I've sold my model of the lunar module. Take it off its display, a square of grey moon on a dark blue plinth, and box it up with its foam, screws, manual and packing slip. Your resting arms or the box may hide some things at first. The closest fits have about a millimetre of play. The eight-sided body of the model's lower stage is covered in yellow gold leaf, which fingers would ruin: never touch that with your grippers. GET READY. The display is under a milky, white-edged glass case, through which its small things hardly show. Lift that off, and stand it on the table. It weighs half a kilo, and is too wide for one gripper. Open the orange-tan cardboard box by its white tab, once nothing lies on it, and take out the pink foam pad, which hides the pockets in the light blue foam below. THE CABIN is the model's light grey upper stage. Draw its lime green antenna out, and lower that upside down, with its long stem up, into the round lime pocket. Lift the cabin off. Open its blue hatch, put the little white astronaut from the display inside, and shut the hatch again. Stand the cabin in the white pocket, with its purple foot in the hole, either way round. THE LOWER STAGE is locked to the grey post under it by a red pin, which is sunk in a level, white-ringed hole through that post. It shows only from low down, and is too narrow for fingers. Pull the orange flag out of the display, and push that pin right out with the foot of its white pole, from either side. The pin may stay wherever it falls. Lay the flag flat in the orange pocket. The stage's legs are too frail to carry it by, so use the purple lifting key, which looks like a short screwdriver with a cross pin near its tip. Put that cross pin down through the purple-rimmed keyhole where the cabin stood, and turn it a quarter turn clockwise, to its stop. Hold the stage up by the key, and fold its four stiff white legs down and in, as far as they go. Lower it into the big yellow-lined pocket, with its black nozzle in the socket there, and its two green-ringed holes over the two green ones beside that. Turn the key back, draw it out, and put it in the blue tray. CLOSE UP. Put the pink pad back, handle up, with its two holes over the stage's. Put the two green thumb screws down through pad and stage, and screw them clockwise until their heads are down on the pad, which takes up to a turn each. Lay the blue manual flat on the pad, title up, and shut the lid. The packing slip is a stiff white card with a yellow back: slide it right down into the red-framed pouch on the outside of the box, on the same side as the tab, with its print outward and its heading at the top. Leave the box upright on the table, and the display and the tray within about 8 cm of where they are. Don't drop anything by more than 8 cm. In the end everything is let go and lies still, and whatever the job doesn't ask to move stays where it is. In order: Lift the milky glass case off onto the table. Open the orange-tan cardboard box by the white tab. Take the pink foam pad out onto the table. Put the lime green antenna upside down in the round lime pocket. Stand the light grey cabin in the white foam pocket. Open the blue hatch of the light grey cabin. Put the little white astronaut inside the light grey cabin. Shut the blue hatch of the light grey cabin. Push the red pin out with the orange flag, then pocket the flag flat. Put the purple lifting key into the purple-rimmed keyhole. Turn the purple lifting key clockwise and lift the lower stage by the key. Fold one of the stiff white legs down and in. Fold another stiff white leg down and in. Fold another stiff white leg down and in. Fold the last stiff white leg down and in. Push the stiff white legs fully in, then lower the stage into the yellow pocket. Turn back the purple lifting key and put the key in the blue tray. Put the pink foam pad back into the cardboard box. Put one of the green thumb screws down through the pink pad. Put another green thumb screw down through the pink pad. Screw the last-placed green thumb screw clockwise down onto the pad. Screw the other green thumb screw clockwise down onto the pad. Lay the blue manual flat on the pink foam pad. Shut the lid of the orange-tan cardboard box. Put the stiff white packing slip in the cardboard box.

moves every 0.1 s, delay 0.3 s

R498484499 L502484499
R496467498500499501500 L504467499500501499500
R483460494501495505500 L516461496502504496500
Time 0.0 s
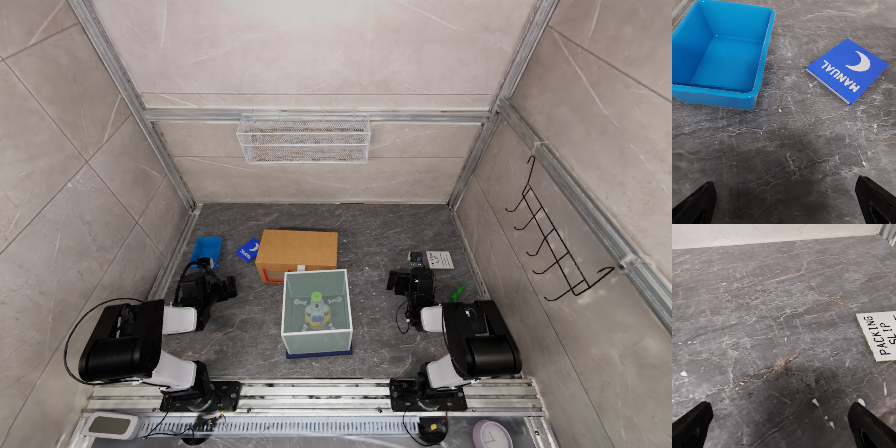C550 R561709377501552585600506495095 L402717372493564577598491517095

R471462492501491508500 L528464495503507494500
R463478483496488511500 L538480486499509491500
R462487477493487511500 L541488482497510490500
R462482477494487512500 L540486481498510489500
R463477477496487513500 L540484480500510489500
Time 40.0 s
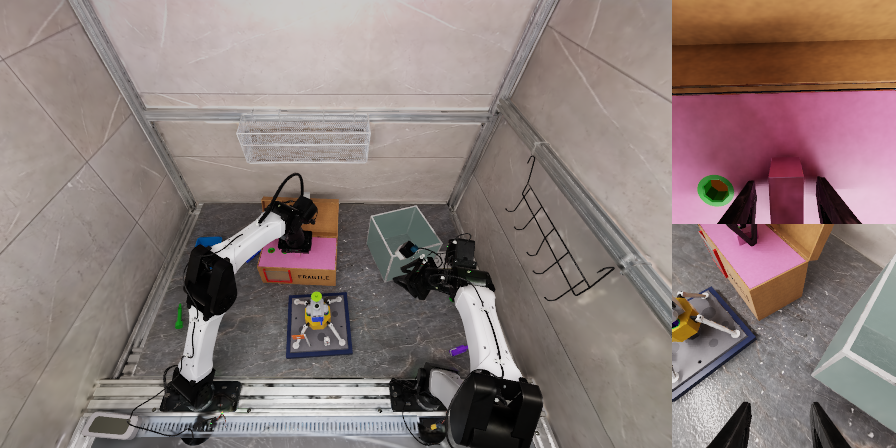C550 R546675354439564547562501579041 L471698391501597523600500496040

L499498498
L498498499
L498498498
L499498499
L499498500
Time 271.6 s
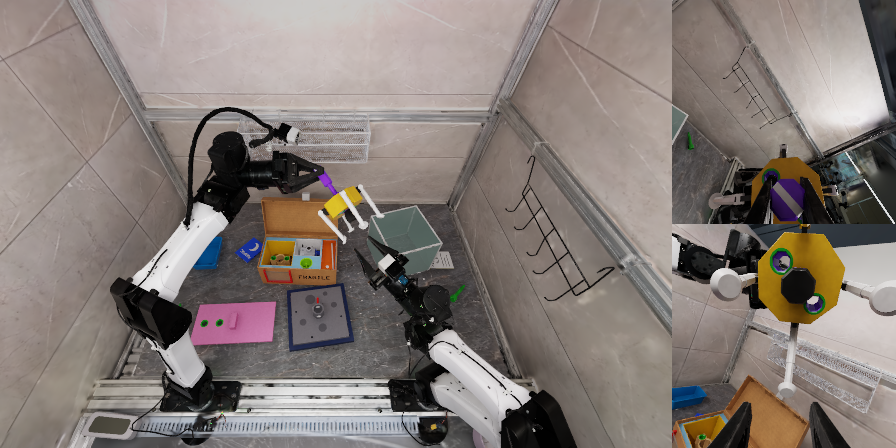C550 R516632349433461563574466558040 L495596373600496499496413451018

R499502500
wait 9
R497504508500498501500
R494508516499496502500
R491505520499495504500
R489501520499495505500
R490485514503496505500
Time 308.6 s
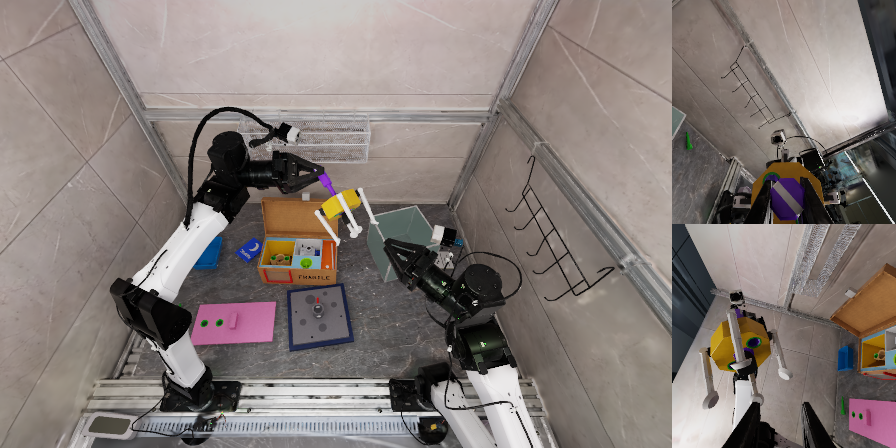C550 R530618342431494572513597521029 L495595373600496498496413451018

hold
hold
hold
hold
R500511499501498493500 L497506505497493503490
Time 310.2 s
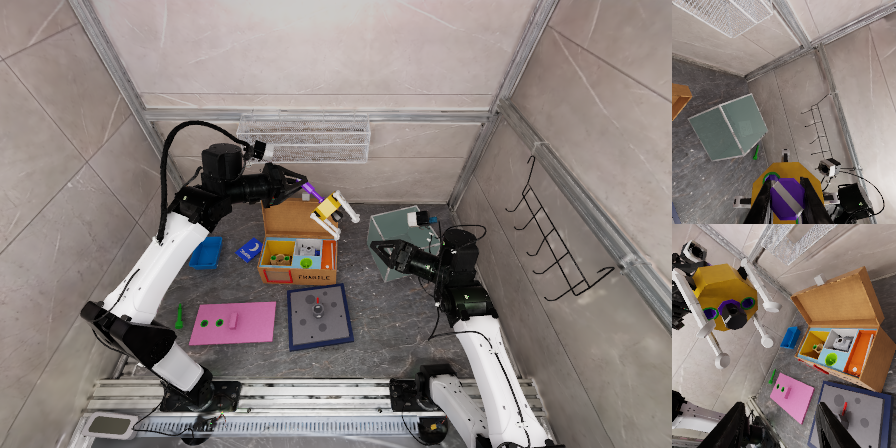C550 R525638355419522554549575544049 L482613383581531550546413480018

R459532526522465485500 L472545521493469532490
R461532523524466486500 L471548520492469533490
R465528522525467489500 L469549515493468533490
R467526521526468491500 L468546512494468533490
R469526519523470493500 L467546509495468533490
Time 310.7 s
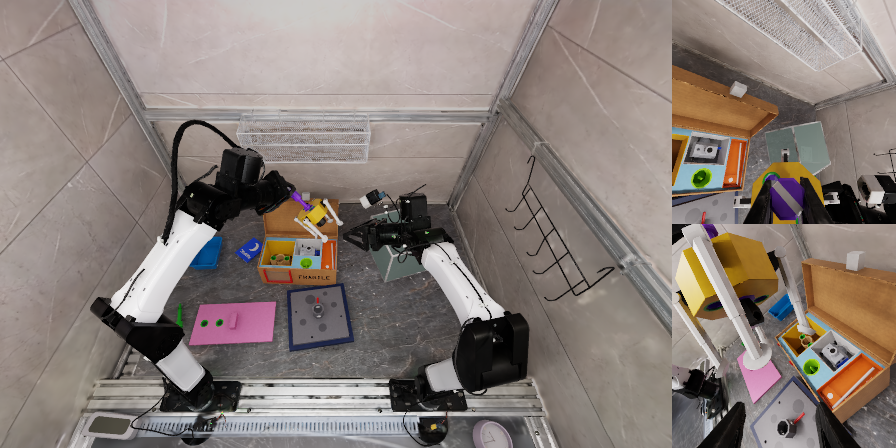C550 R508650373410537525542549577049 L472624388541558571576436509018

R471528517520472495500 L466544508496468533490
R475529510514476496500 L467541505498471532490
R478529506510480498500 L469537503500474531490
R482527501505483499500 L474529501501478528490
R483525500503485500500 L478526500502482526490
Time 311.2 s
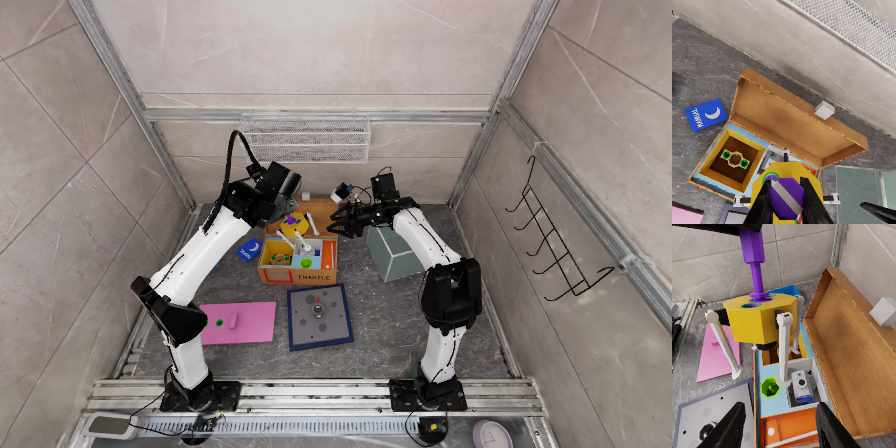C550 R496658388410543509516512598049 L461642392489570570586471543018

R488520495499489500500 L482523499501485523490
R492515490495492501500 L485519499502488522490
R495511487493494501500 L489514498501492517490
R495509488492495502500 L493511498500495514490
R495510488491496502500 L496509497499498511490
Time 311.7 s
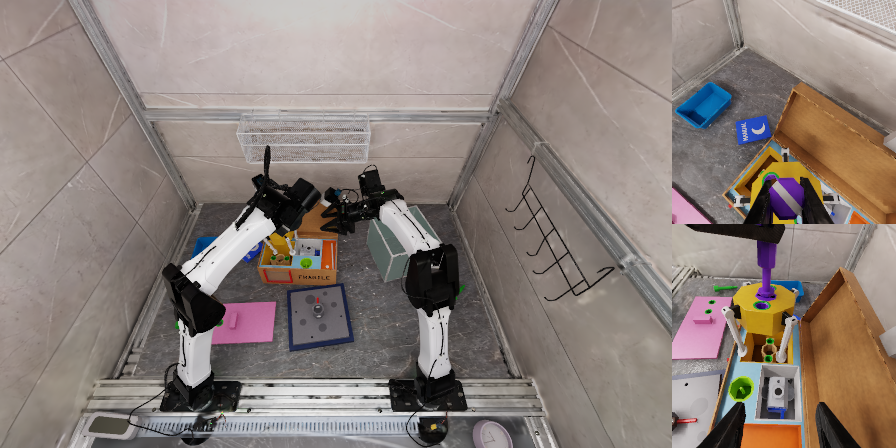C550 R491665393411546503501495600049 L452651393456563564578491562018

R495512488490496502500 L498509497498499510490
R496511490491497501500 L499510497497499510490
R498509493493498501500 L500509498497499509490
R499504496496499501500 L500509498497500508490
R500500498 L500505499498500505490
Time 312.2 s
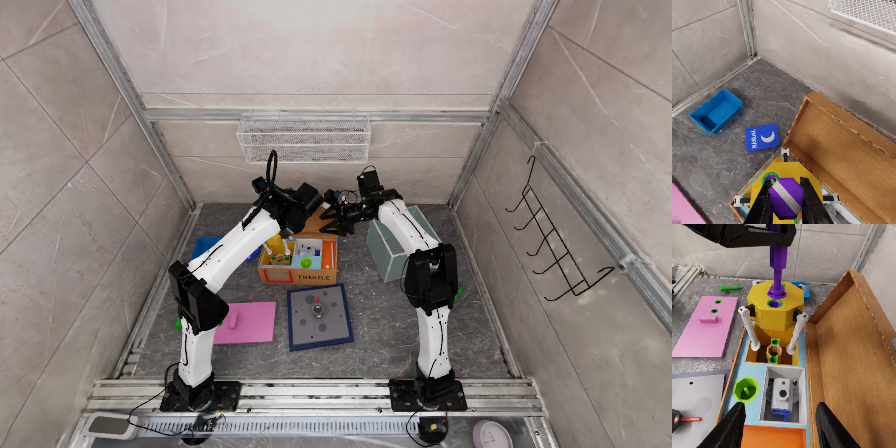C550 R490666392411545499498497600049 L450652393449558563575494566018

L499499499
L498498499
hold
hold
hold
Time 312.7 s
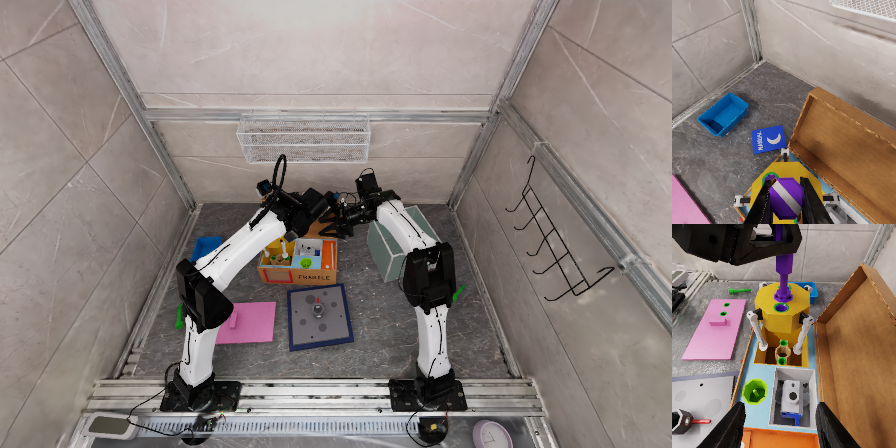C550 R489667390410544495496502600049 L450655393445556562575501566018

hold
hold
hold
hold
hold
L501503498502499501490
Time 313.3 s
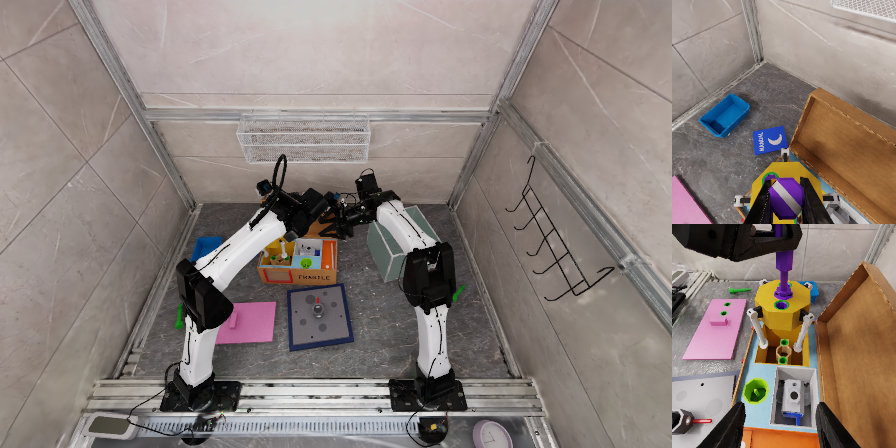C550 R489668390410544495496503600049 L450655393444556562575501567018

L502506496503497502490
L501512496502498502490
L500517497501498502490
L498522499
L498518501
L499516501503499499490
L499515501504499498490
L498513501504499498490
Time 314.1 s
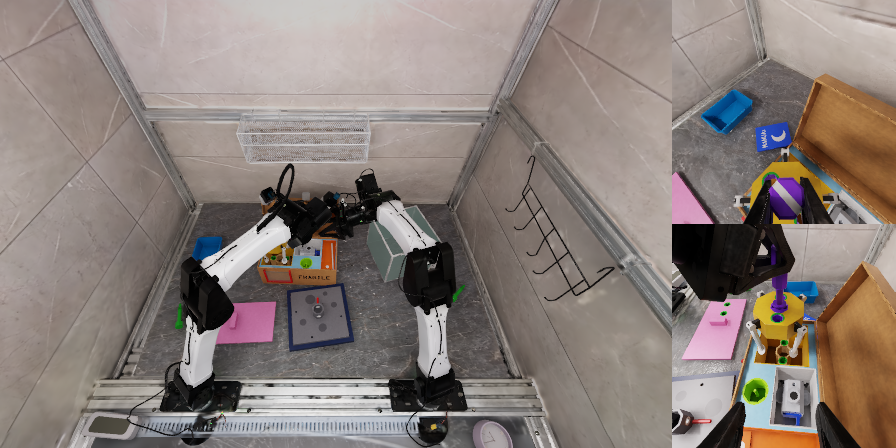C550 R489667390410544495496502600049 L451661392441554560574505567018

L497510502504499497490
L497502501504499497490
L496500502503499496490
L496500502501500496490
L495502502500500497490
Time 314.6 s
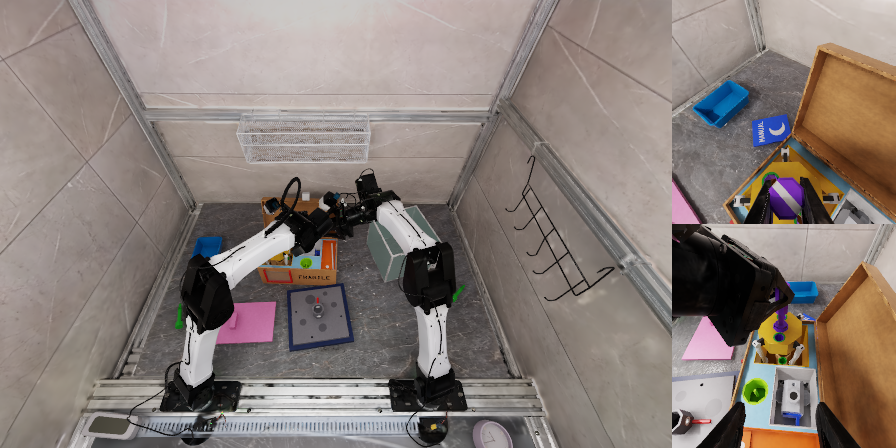C550 R489667390410544495496502600049 L452671392441554560573506568018

L495501501
L495502501498500497490
L494504502496500497490
L493506502495500497490
L494508503494500497490
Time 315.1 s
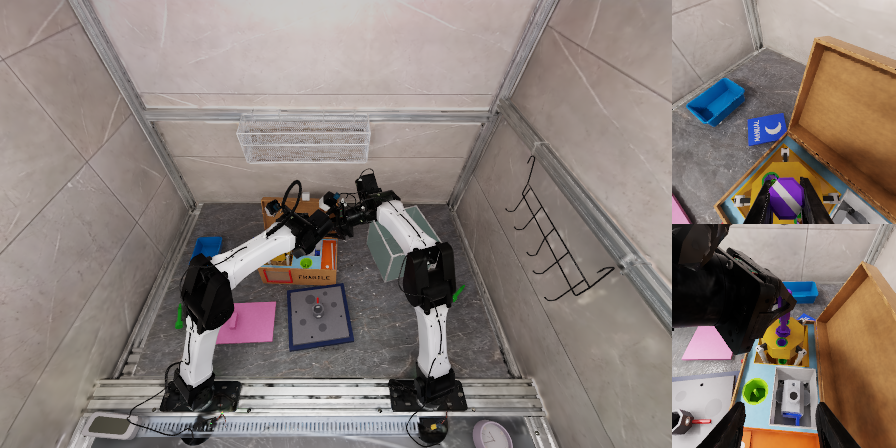C550 R489667390410544495496502600049 L452673393442554560574504568018

L496507502495500497490
L498506501496500497490
L499505501497500497490
L499504502497500498490
L499504502497500498490
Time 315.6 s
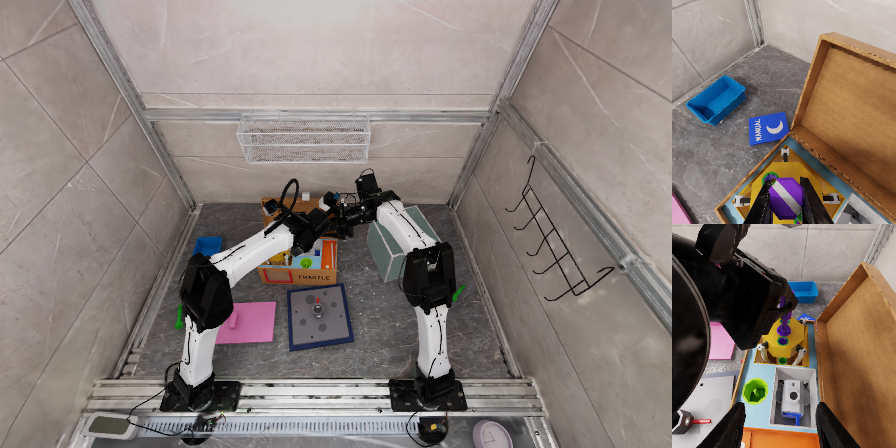C550 R489667390410544495496502600049 L451674394442556559573505568018

L499504502497500498490
L499505501497500498490
L499505500
L500503500
hold
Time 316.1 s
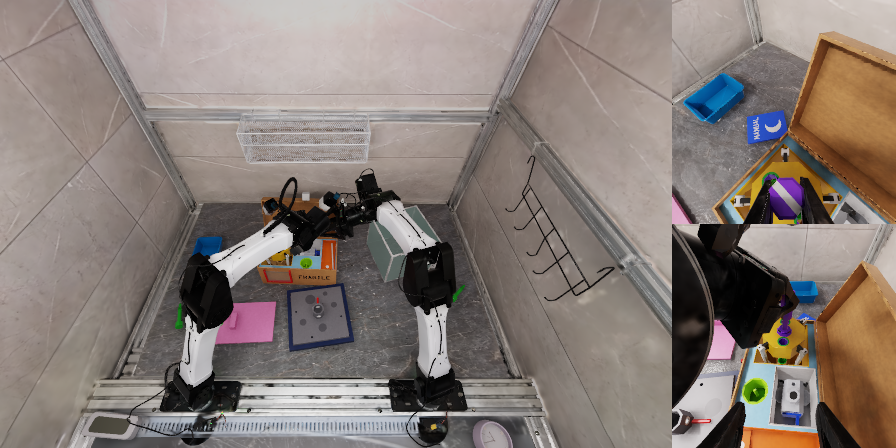C550 R489668390410544495496502600049 L451674394443558558573503568018

hold
hold
hold
L498501500
L497502501
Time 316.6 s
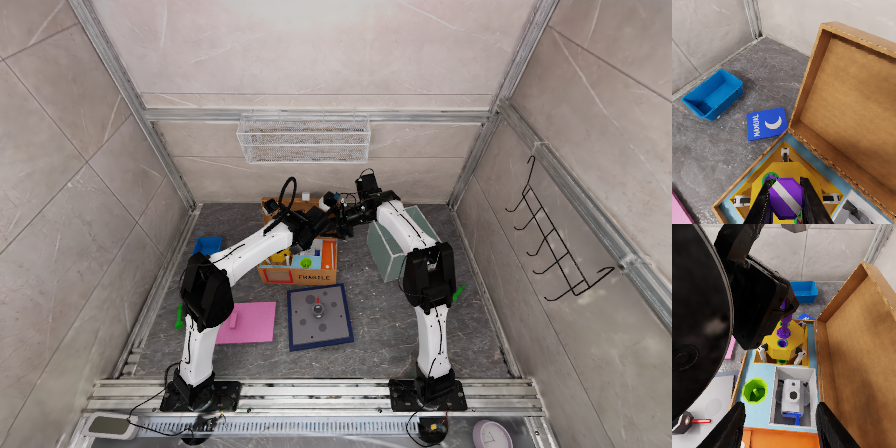C550 R489668390410544495496502600049 L451676394444560557573504568018

L497502501
L498502500
L499502499
L499502499
L499502499
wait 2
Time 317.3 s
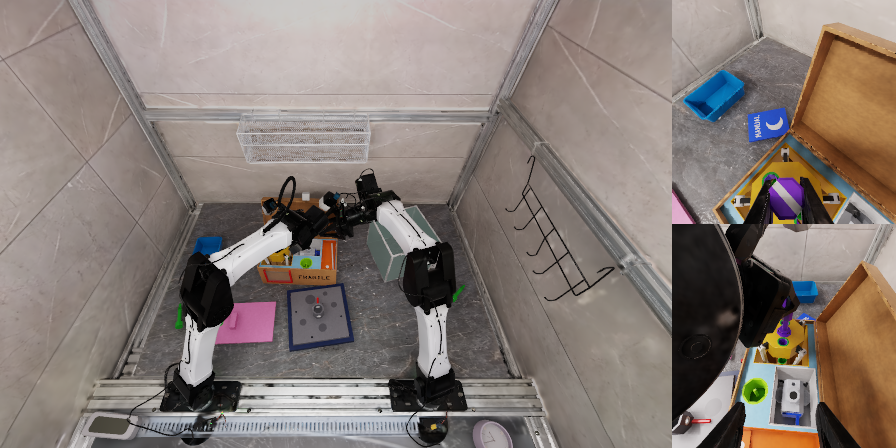C550 R489668390410544495496502600049 L450676395443560557573505568018

L500498499
L500498499
L500497499
L500497499
L500497500
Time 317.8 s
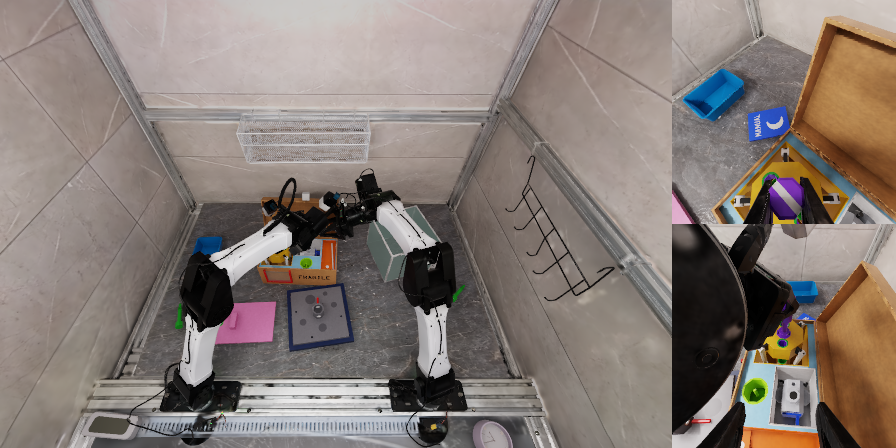C550 R489667390410544495496502600049 L450677394443560556573506568018

L500497499
L500497500
L500497500
L500497500
L500497500
L500497500
L500497500
L500497500
L500498500
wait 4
L500501500
L500503501
L500504501
L500506501499500500490
L499508501
L499508501
L499508501
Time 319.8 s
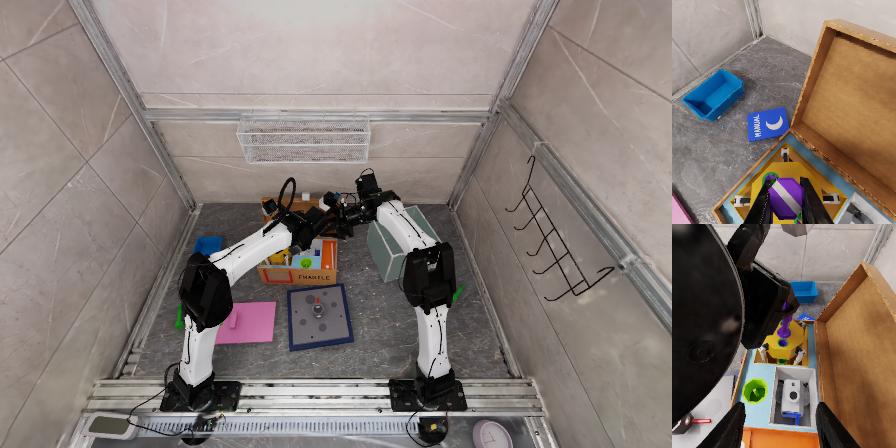C550 R489667390410544495496502600049 L450676394443560557573505568018

L499507501
L499506501500500501490
L498507501
L498506501501500502490
L498504502
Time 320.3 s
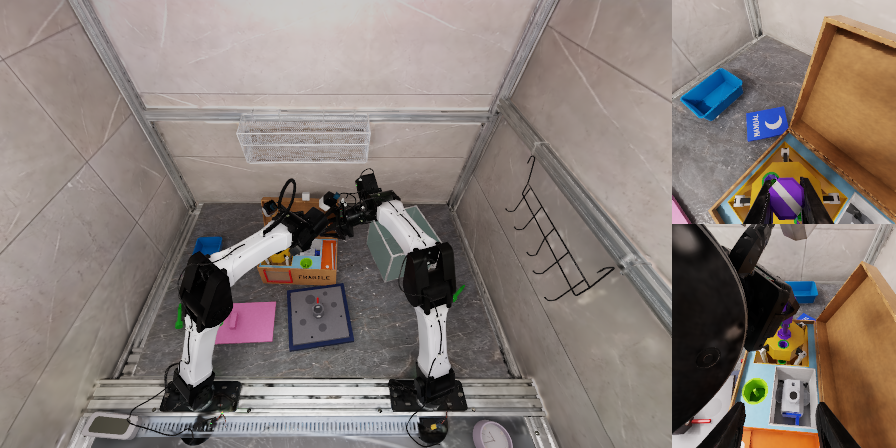C550 R489667390410544495496502600049 L450677395444560557573504568018

L499503500502500502490
L500502498503500502490
L500501496504500502490
L500500496505499502490
L501500495505499503490
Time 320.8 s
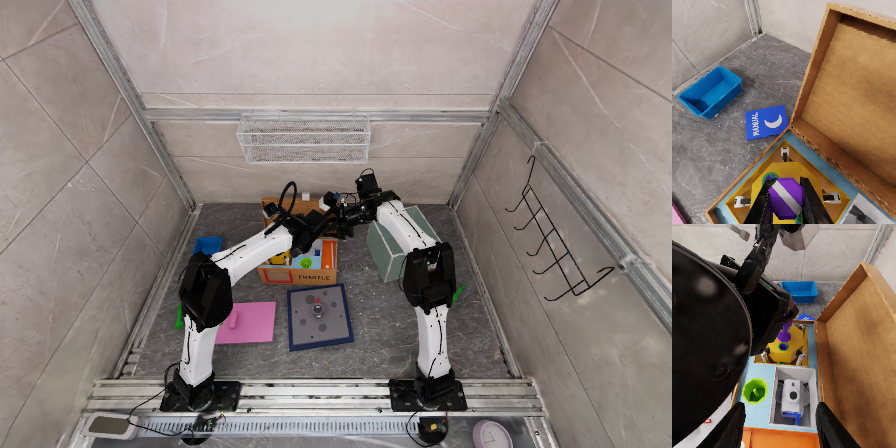C550 R489667390410544495496502600049 L450680394443559557573504568018

L501500495506499503490
L500502496505499503490
L500502497504500503490
L500502499504500502490
L500502499504500502490
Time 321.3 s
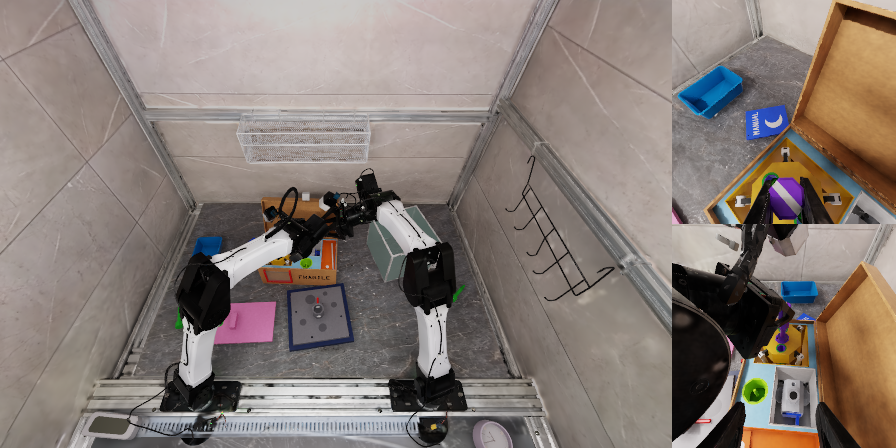C550 R489667390410544495496502600049 L450681393443557559573502568018

L500500499503500502490
L500499500502500502490
L500498500502500503490
L500498499502500503490
L499498499502499503490
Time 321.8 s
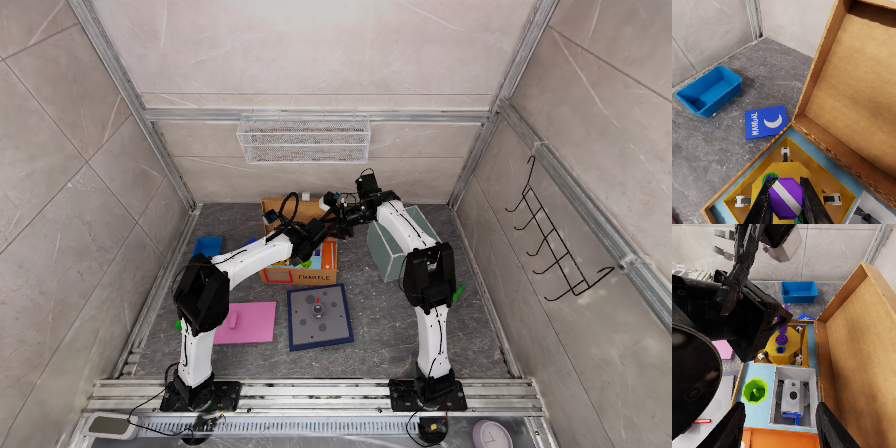C550 R489667390410544495496502600049 L450682392443555561573501568018

hold
hold
hold
hold
hold
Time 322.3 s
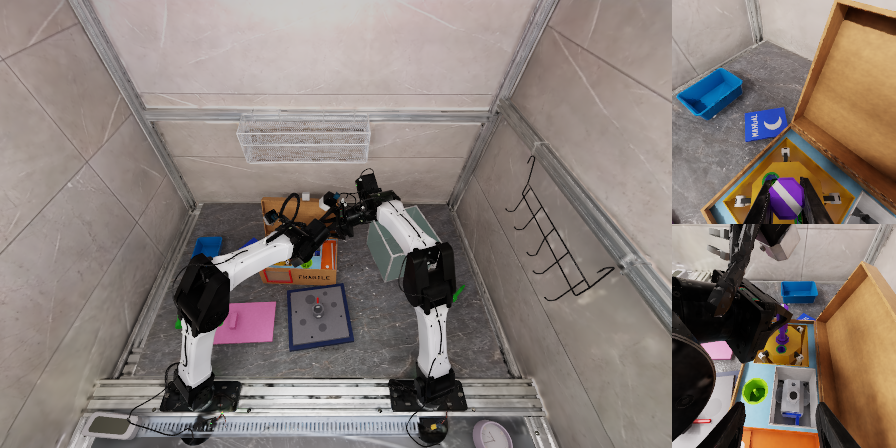C550 R489667390410544495496502600049 L450681392442553561573500568018

L500502500
L500502500
L500505500
L500508500
L501510500
L501513500
L501514501
L501515501
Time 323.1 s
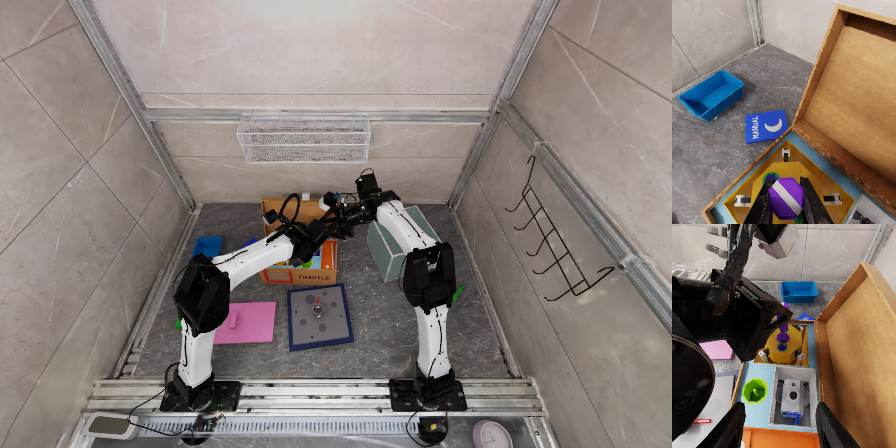C550 R489667390410544495496502600049 L450681392441552562572500569018

L501513501
L501511501
L501510501
L501510501
L501510501
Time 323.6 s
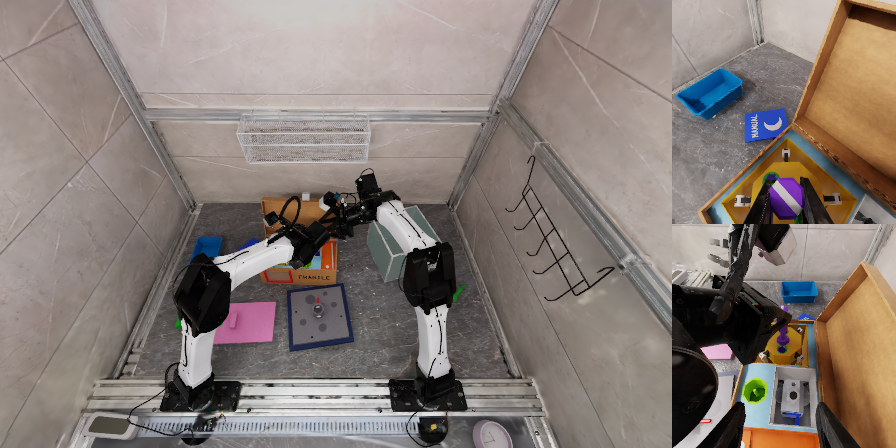C550 R489667390410544495496502600049 L450682392441552562572499569018

L500510501
L500510500
L500508500
L500506500
L499505500
L500505500
L500504499
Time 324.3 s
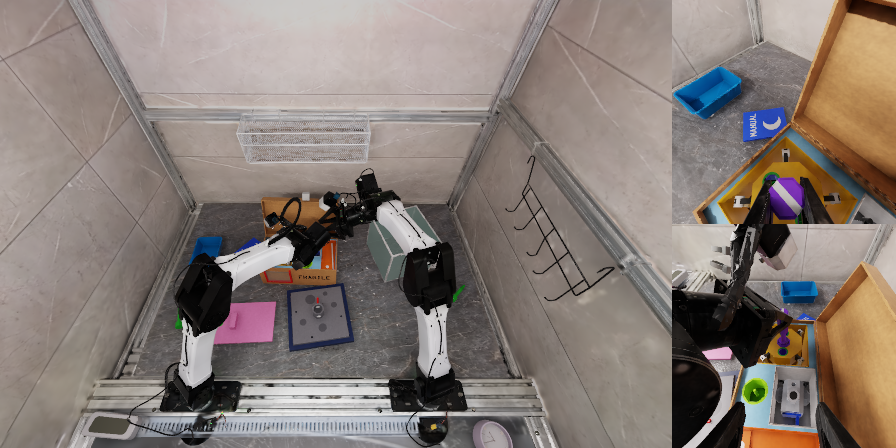C550 R489667390410544495496502600049 L450684392441552562573499569018

L500502499
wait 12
L500502499499501499532
L500502499499501499532
L501500500499500499525
L503493504
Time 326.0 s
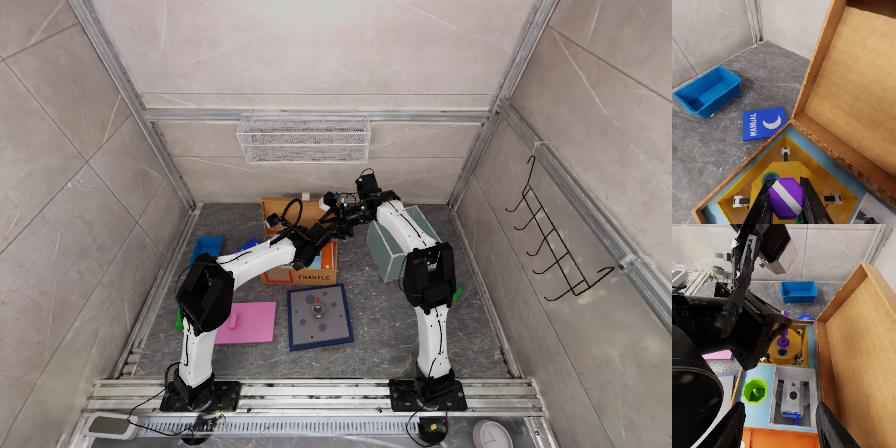C550 R489667390410544495496502600049 L451685392441552562573500569021

L503491504503500498500
L502493504503500498500
L501495503
L501495503
L501495502
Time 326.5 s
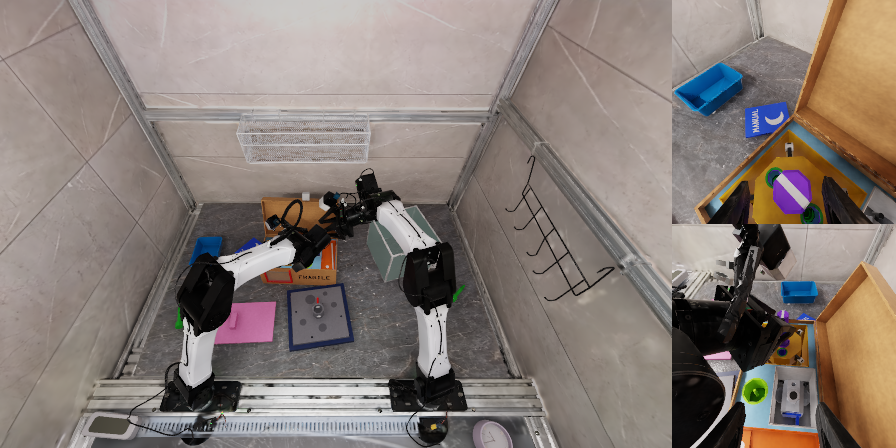C550 R489667390410544495496502600049 L450686391441553561573503568049

L500495502
L500496501
L499497500
L500497500
L500497500
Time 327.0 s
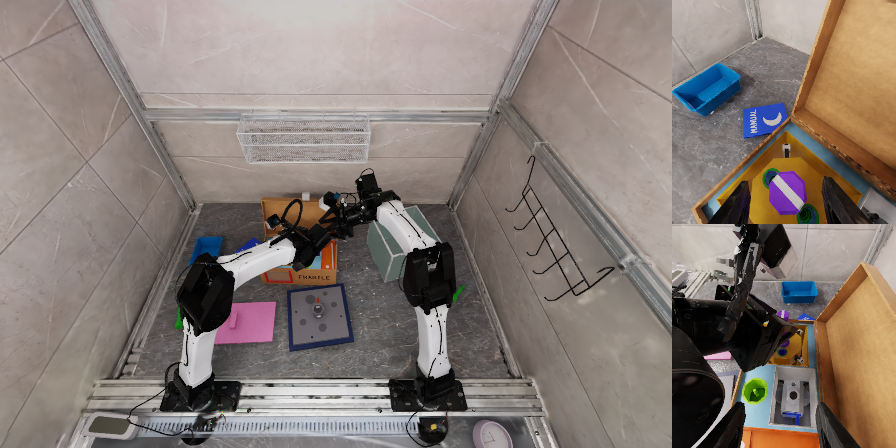C550 R489667390410544495496502600049 L451686392442553562573501568049

L500497500
L500498500
L500498500
L500498500
L500498500
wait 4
R513503496498504498500 L500498501499512500500
R526506492497507496500 L501497501498524499500
R542508485495511493500 L501497501497533498500
R552505484495514492500 L508496508497539496500
R557506475495516491500 L516499513497542496500
R556508468495516491500 L519503513496545498500
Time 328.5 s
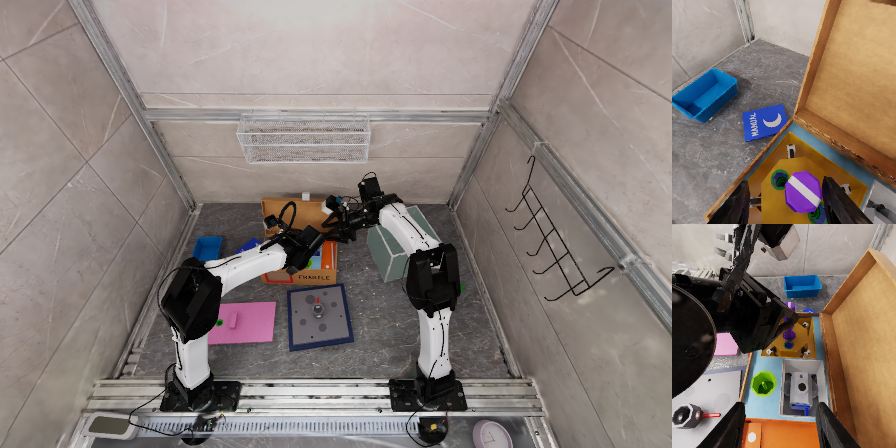C550 R493669387411546496499506600049 L448684390449554567580503559049

R555509463495517491500 L520505511496546499500
R554509463496518491500 L521505508496547500500
R555512464497520491500 L521505505496548500500
R555514465498521491500 L522506502495549500500
R551514470500521492500 L522507500495549500500
